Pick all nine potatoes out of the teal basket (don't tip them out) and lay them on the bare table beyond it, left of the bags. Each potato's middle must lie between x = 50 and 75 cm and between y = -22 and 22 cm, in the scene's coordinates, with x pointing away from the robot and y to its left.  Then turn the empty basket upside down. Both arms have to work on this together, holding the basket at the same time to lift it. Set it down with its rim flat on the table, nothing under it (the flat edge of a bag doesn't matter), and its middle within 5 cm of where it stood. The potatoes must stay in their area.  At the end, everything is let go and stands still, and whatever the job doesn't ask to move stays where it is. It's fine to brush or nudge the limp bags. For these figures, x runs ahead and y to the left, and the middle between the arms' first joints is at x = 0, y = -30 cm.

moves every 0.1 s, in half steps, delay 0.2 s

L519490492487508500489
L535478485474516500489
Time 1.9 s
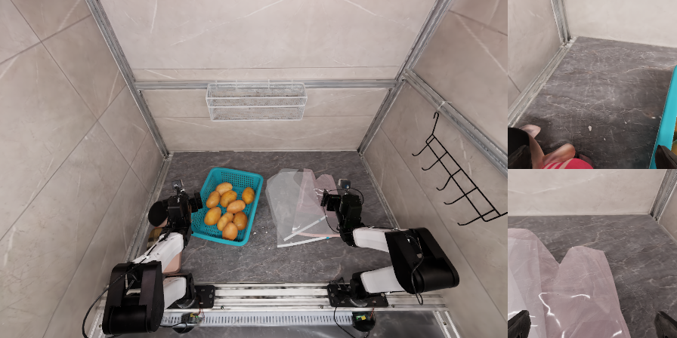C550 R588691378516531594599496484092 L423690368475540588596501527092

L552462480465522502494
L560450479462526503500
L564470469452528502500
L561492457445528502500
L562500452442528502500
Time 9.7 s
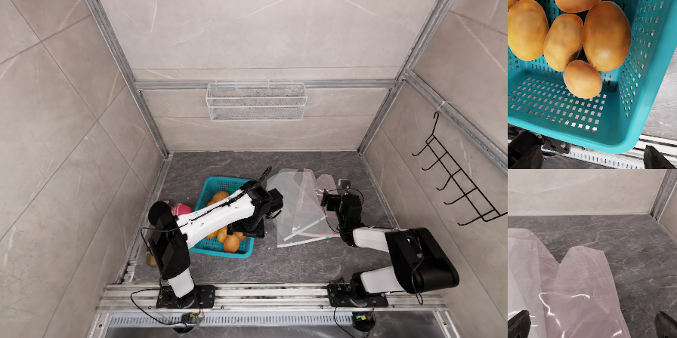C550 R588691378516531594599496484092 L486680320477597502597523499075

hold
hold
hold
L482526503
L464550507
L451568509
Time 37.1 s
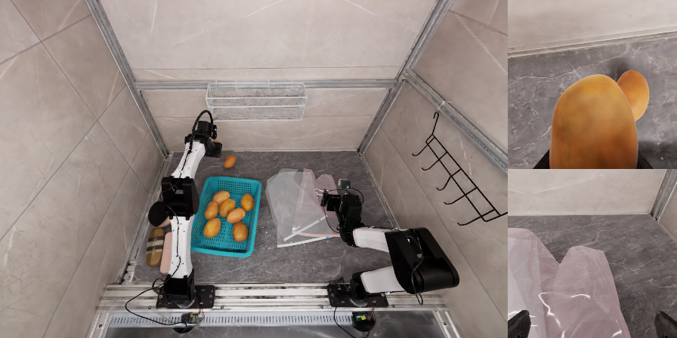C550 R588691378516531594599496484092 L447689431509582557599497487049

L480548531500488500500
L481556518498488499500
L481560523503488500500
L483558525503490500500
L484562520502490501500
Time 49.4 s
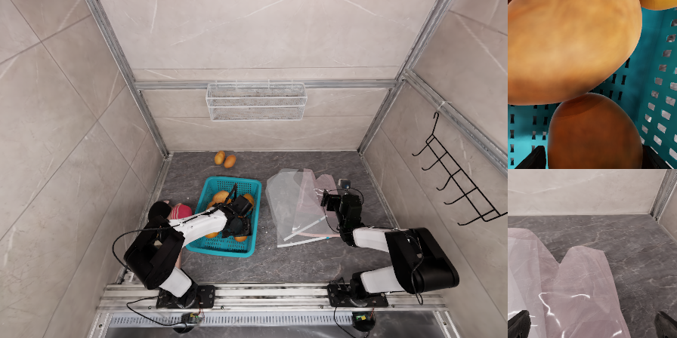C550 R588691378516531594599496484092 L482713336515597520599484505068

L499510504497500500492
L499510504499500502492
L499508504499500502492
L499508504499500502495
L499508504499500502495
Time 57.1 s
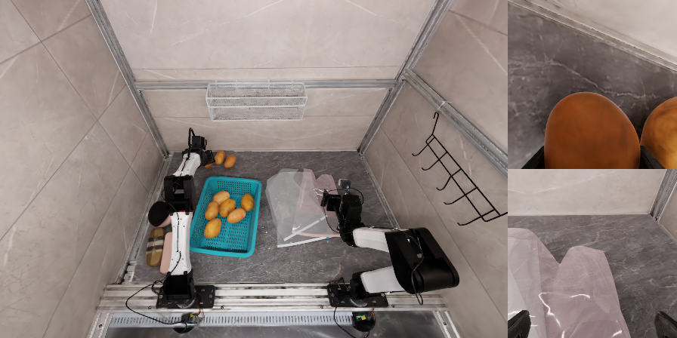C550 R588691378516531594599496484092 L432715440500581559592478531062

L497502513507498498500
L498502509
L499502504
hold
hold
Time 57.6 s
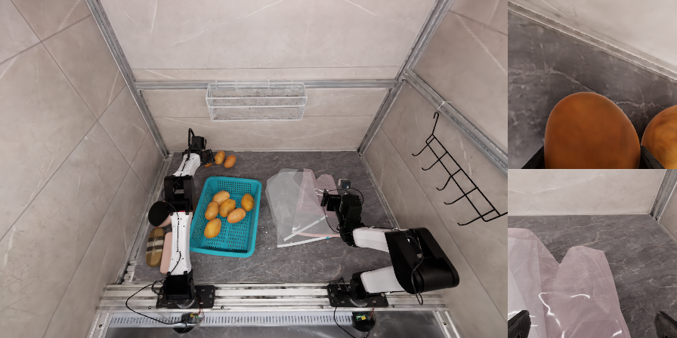C550 R588691378516531594599496484092 L432715442500578562592476531062

hold
hold
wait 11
L501502498497502500517
L500502497497502500517
L501502498497500500511
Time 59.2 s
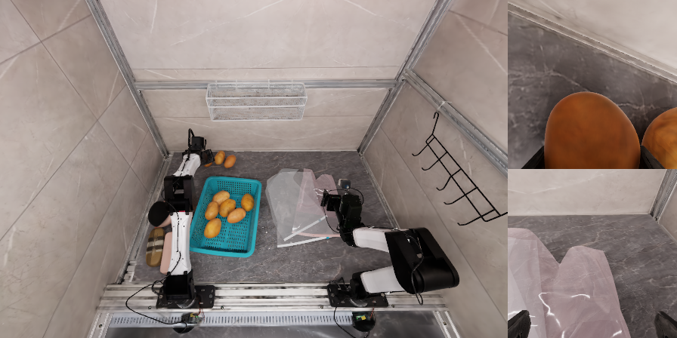C550 R588691378516531594599496484092 L432715442500578562592476531065

hold
L499498504
L501494506
L500464500
L499436492
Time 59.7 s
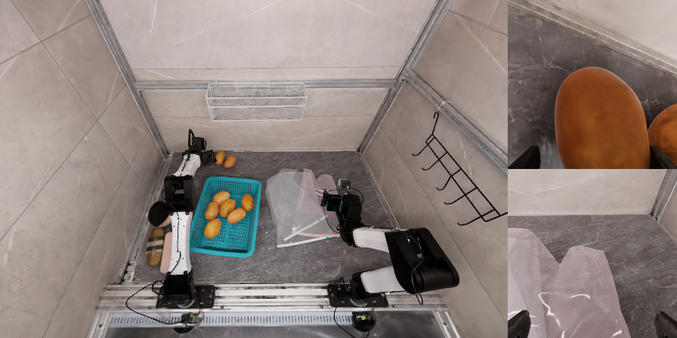C550 R588691378516531594599496484092 L432717441500580560592476531078

L499394482502508507500
L500348474501516514500
L501346483506514512500
L501358493512510510500
L505360468508514512500
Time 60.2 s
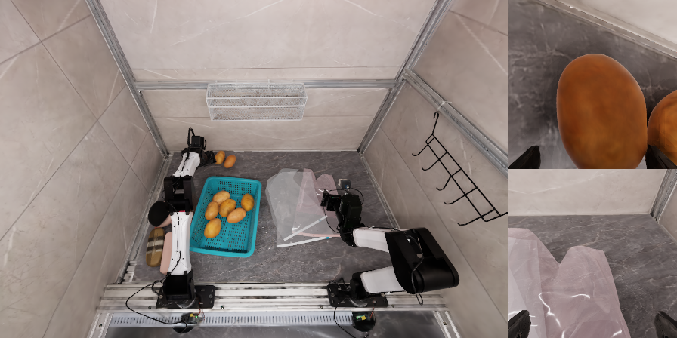C550 R588691378516531594599496484092 L432710438501583556594480529078

L508362442502518517500
L513372420498520519500
L519382410501520518500
L521400407503520518500
L520426437504516514500
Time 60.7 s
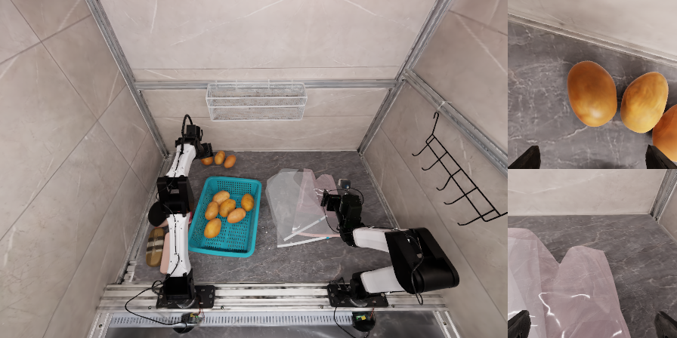C550 R588691378516531594599496484092 L431692429500584555597487521078

L527442445507516513500
L527452442509516515500
L528460417505518517500
L524446442511514514500
L523434449517514514500
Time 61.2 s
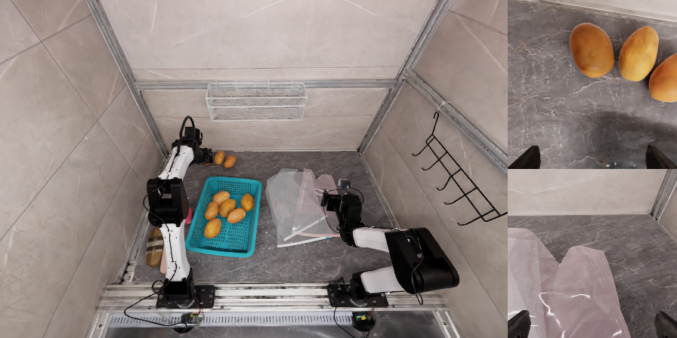C550 R588691378516531594599496484092 L435690412499588548599494512078

L521438445517516514500
L525452425511516514500
L521454445511514512500
L523452446513514513500
L522456441511516514500
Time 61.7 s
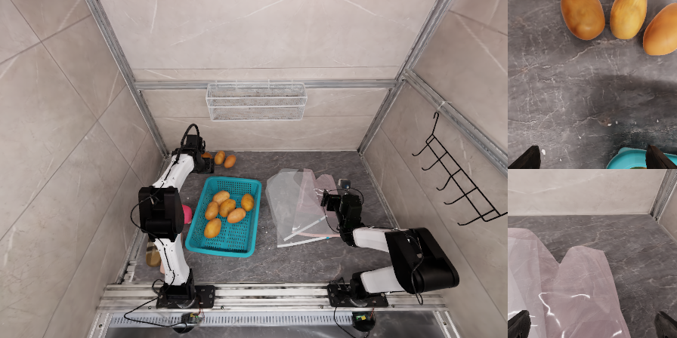C550 R588691378516531594599496484092 L438687399498588548600500504078

L524464419507516516500
L521460440508514512500
L519460438511514512500
L518468430507514513500
L520476411503516515500
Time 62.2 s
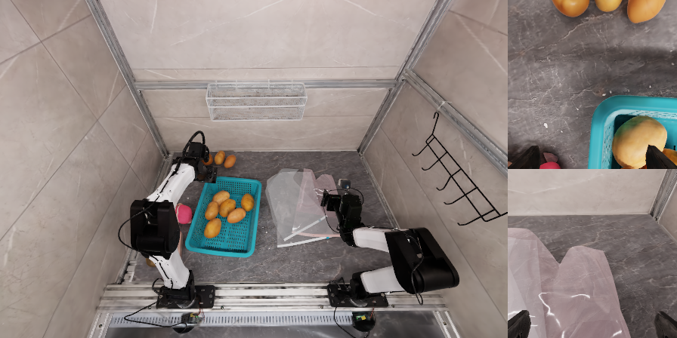C550 R588691378516531594599496484092 L441684387497587548600506495078

L519470435506512512500
L517472431506512512500
L516480423503512513500
L520488405500516516500
L513484426501512511500
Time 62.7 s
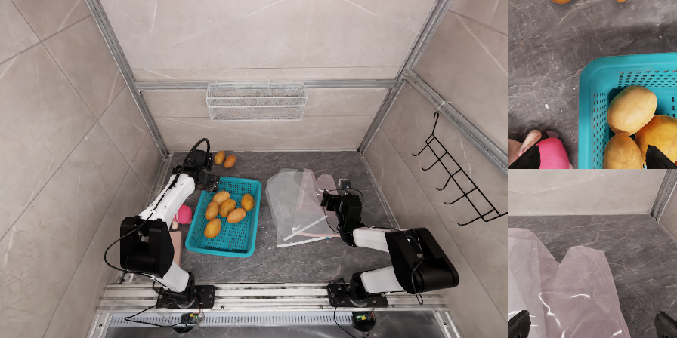C550 R588691378516531594599496484092 L445682375495587549598512487078

L512484428503512513500
L512488422501512514500
L517496403497514516500
L510492424500512513500
L506494425500510513500
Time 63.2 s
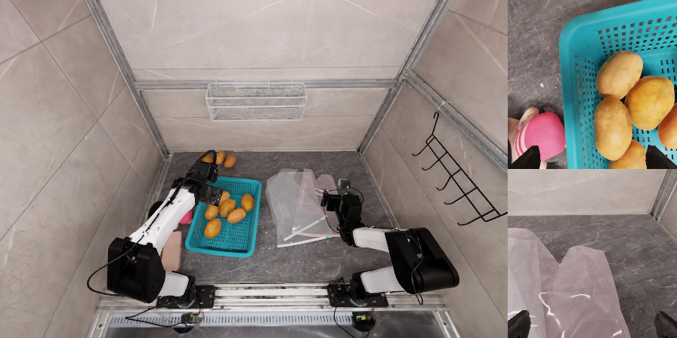C550 R588691378516531594599496484092 L449681360494588548596519478078

L506500420499508514500
L512506409497510516500
L508500424498508512500
L499500435500504510500
L495502442501502508500
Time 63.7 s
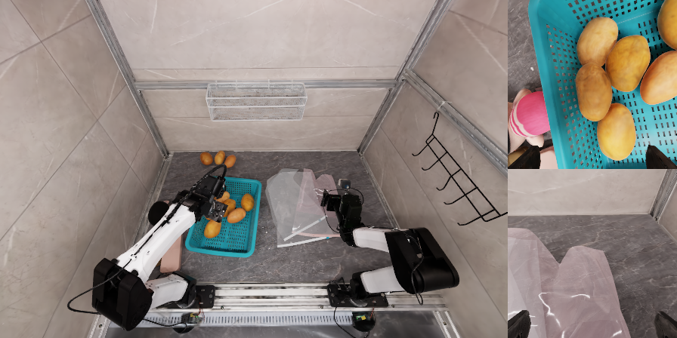C550 R588691378516531594599496484092 L454681344493588546591525466078

L494506444501502508500
L495504449501502508500
L493502458502498507500
L492500465502498507500
L492502468
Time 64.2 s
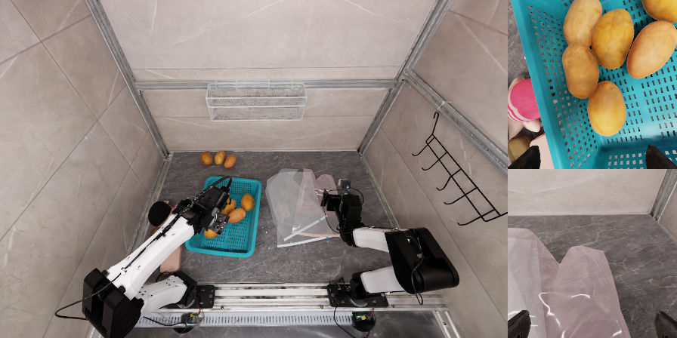C550 R588691378516531594599496484092 L455682337491589545588528462078

L490500471503498505500
L490500471
L490500471502500504500
L489500476
L488500483
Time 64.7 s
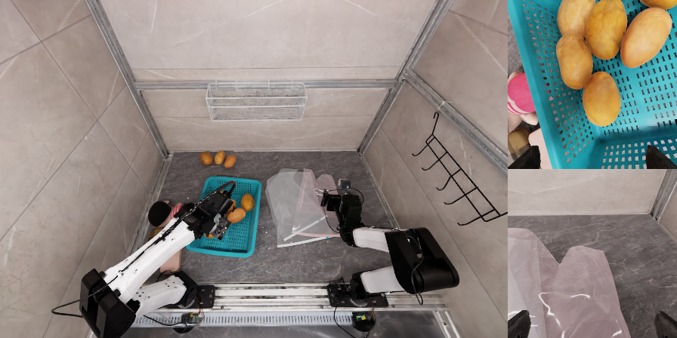C550 R588691378516531594599496484092 L456682333489589545587530461078

L487500487
L489500488
L489498488
L490498490
L491498492
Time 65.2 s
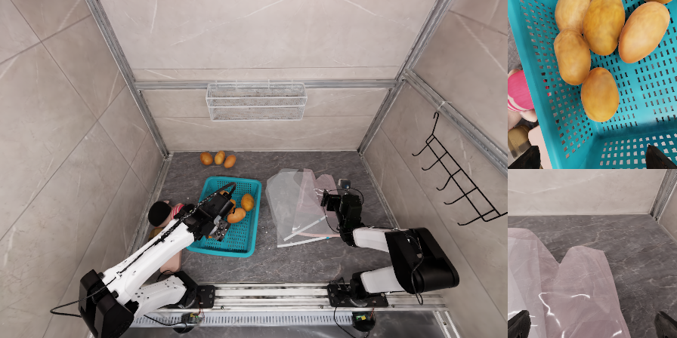C550 R588691378516531594599496484092 L455682331489589544587530461078

L494498495
L497500497
hold
hold
hold
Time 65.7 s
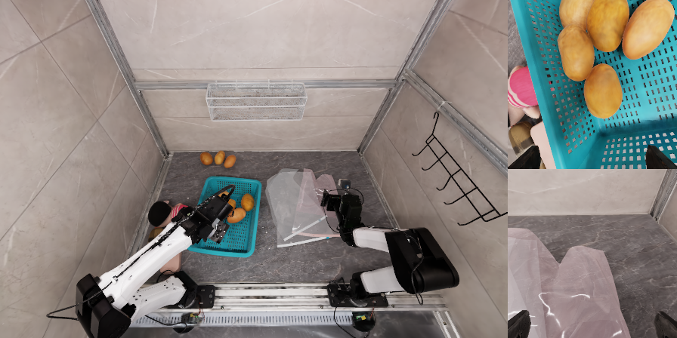C550 R588691378516531594599496484092 L454682330488588546587532462078

L501530506
L498560512
L499582517
L505556522505502497500
L511550537508502493500
L515554545509502492500
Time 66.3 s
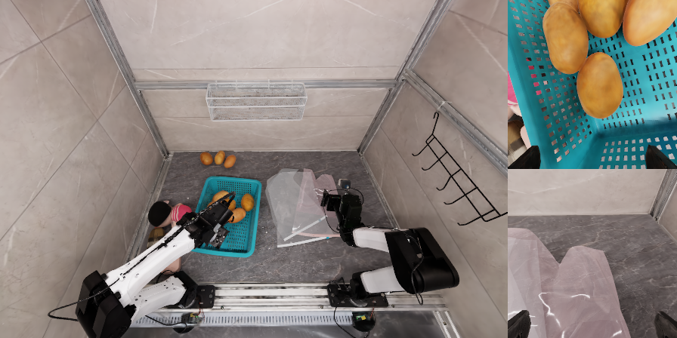C550 R588691378516531594599496484092 L452693329485589542586533461078

L509570546508502493500
L511554537505504494500
L514540543508504491500
L516530544508504491500
L511532540506504492500
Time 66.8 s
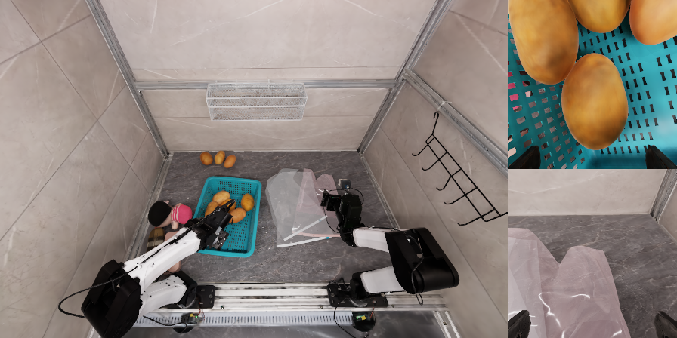C550 R588691378516531594599496484092 L451704332484589543586534462078

L511530534505506494500
L510524532505506494500
L512518530503504493500
L511516524503504493500
L510516523502504494500
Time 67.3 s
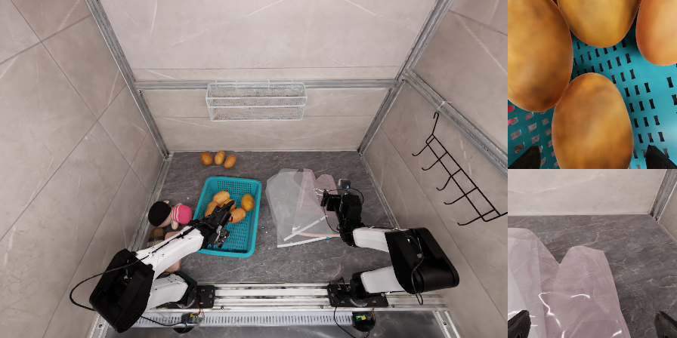C550 R588691378516531594599496484092 L451711337485588545586534462078

L508518519502504494500
L508518519501504496500
L507514516501504496500
L509508515502504494495
L508504512502504494495
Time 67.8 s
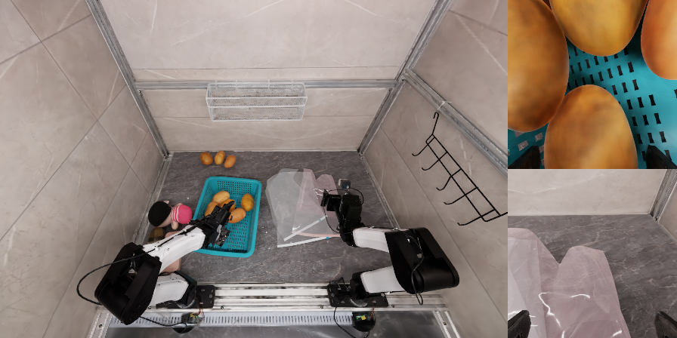C550 R588691378516531594599496484092 L451714339486588545586533462078

L507504511501504496492
L508502509501502496492
L507502508501502496492
L505502507500502497492
L506502505500502497492
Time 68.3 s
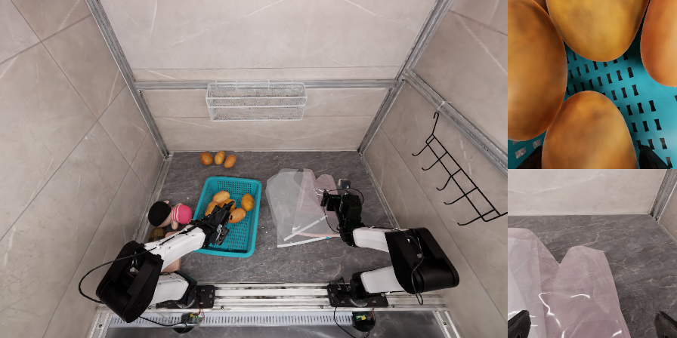C550 R588691378516531594599496484092 L451714340487588546587533462066

L506502502500502497492
L504502501498502499492
L503502500498500499492
L503502500498500499495
L503502500498500499495
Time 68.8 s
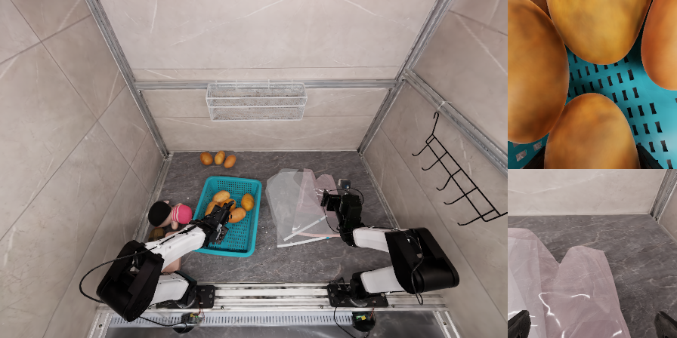C550 R588691378516531594599496484092 L451714341487587547586533462060

L503502500498500499506
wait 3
L504464495
L505428491
L504382488500498497500
L501350486504494495500
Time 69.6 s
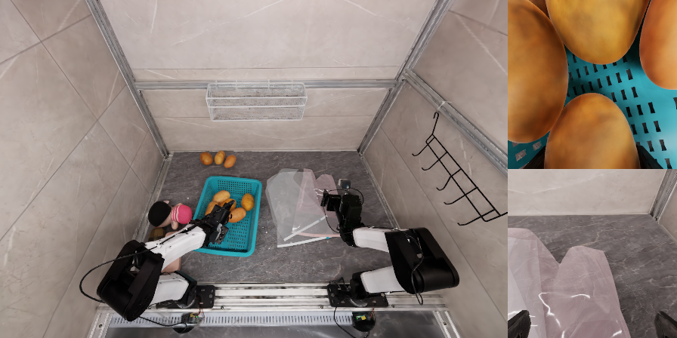C550 R588691378516531594599496484092 L452713341488588546586532461060

L492342491505488494500
L480354489499484494500
L465396508495482496500
L456428526495482496500
L450454542494484498500
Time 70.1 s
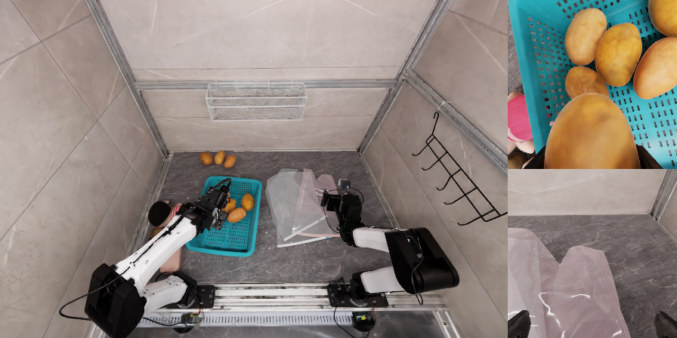C550 R588691378516531594599496484092 L454682345493585552590527467060

L469474529494492501500
L474478541500496497500
L473484553504496495500
L464486574507492495500
L474480567511494496500
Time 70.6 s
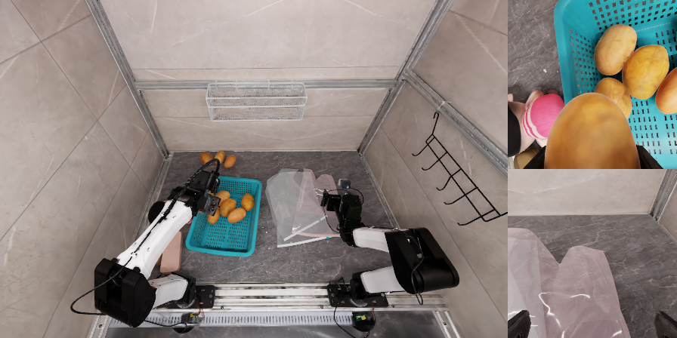C550 R588691378516531594599496484092 L447679352491588547594524474060

L481476572514496496500
L478474578515496494500
L469476593513492493500
L472478575514494496500
L477478574514494496500
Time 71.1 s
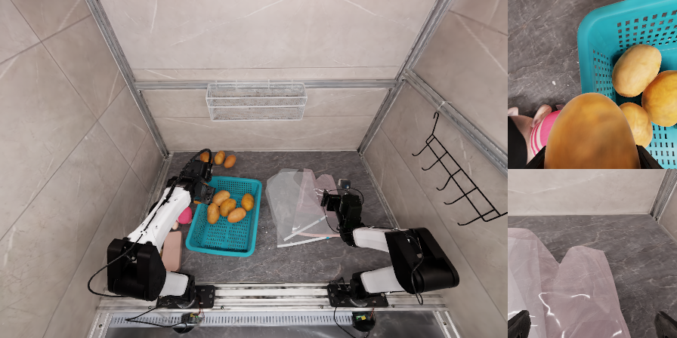C550 R588691378516531594599496484092 L441681365491588547596520480060

L477476576515494494500
L469476593515492494500
L474476577514492496500
L474478574512494494500
L474478577512494494500
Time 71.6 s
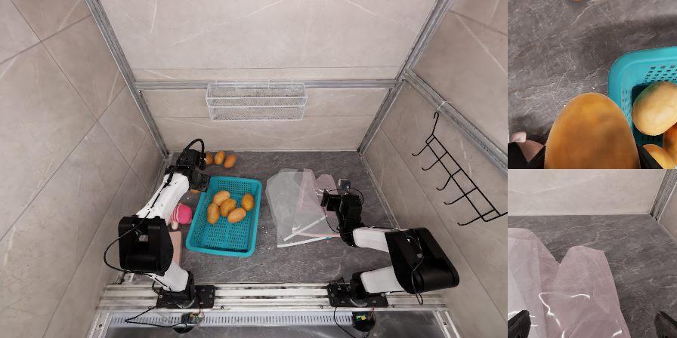C550 R588691378516531594599496484092 L435683379492587549598517486060

L467478589513490493500
L472480573512492494500
L475482570511492496500
L474480574512492494500
L467480589512490494500
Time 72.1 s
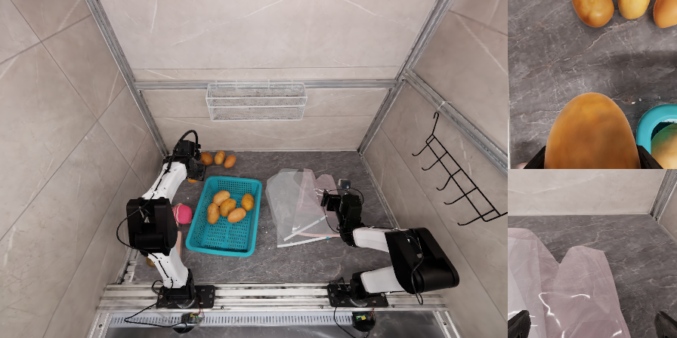C550 R588691378516531594599496484092 L429684393493586551599513491060

L472484570509490495500
L472486567508488493500
L473486568509488492500
L467484582509486492500
L471490561506488492500
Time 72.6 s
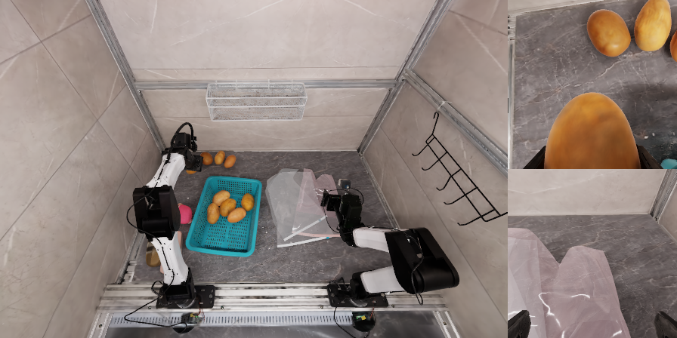C550 R588691378516531594599496484092 L425685407493584554599510496060

L470498556503488493500
L472502557502488491500
L468500572503488490500
L474502554501488493500
L475520544499488492500
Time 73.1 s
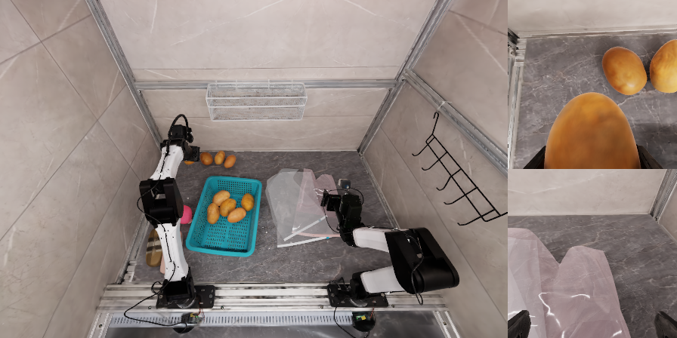C550 R588691378516531594599496484092 L419685423494581558600506502060

L477534541499488492500
L476542555500486490500
L480536541499488492500
L483550525499488492500
L489564507496488492500
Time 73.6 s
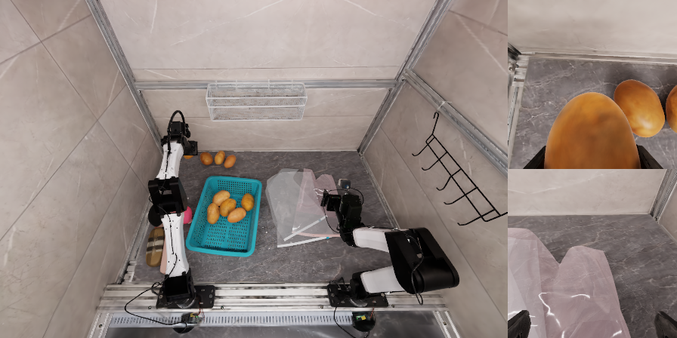C550 R588691378516531594599496484092 L414691436494579561600502508060

L490568515501488493500
L491540524507490495500
L491530527513492497500
L491536521510494498500
L493538515506494499500
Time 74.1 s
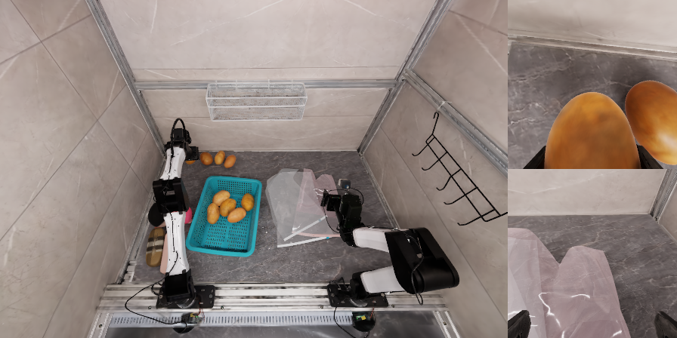C550 R588691378516531594599496484092 L412705438494581558599498513060

L495516516508494499500
L494508521512496502500
L494516513507496501500
L495518509
L495512509504496501500
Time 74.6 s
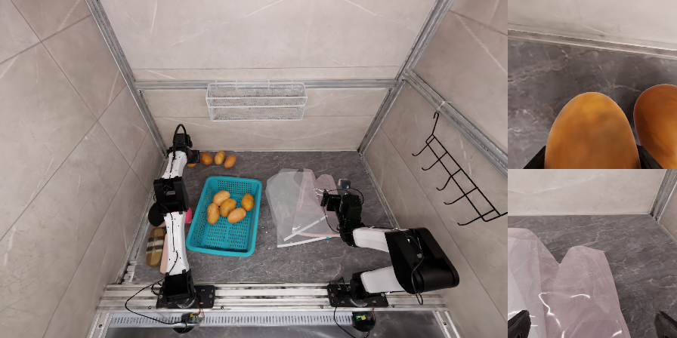C550 R588691378516531594599496484092 L412712439495581558599497513060

L495516509
L496522505
L496522505
L496518502
L497512503
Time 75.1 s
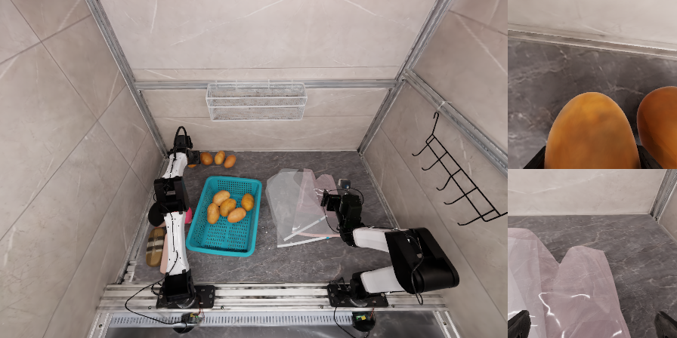C550 R588691378516531594599496484092 L412714440494580560599497513060

L496508502
L496508502
L496508502
L496506502
L497506500
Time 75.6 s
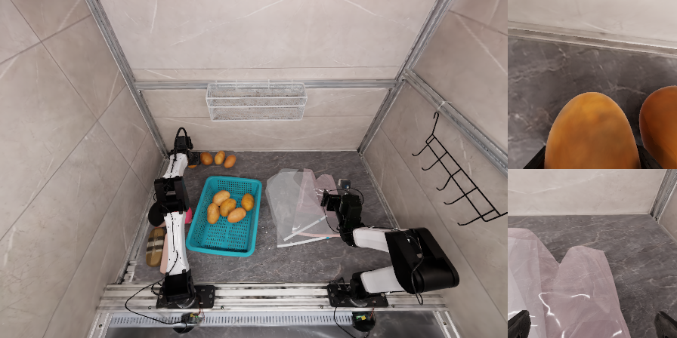C550 R588691378516531594599496484092 L412715440494580560599497514060

L497504500
hold
hold
hold
L500502500500500500517
